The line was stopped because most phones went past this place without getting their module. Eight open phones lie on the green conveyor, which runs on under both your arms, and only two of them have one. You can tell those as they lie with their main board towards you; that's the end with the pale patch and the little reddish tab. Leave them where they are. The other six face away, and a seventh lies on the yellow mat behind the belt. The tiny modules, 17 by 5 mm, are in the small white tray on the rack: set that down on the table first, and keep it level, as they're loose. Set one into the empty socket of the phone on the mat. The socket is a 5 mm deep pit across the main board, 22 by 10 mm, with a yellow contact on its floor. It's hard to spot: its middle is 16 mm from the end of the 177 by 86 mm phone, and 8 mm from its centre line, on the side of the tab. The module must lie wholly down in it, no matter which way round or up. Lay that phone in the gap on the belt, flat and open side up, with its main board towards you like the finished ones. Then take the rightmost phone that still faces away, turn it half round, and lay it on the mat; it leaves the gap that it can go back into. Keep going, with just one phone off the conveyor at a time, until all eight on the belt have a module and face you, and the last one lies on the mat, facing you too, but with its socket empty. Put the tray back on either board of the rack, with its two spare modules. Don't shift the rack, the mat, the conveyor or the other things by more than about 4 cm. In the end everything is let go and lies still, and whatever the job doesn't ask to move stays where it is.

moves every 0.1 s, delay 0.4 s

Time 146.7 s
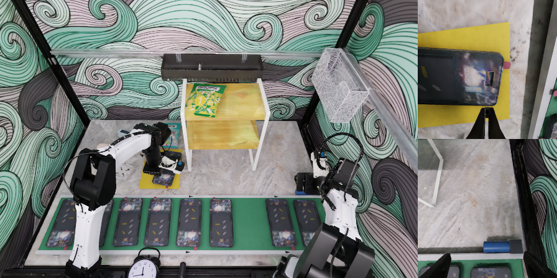C550 R588694365500572569600501499089 L445717378497600493487493401004

L501503502
hold
hold
hold
L500504500
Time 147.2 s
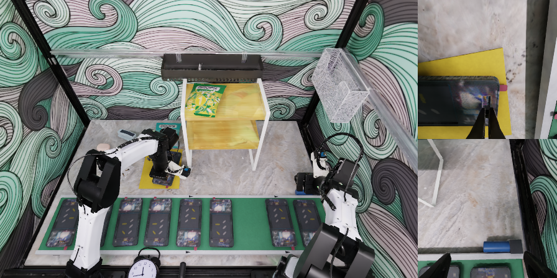C550 R588694365500572569600501499089 L450720377497600495482495402004

L500506499501500499500
L499508498
L499508499
L500505501
L500504501
